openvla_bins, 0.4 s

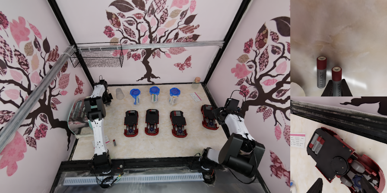R 513 137 827, 28 15 95, 37 90 -25, 55. L -331 61 1059, -2 58 82, 90 -35 26, 13. Camera 860, -3 -65 -76

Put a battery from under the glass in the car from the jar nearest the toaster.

128 128 128 128 128 128 153 191 135 77 127 68 57 0
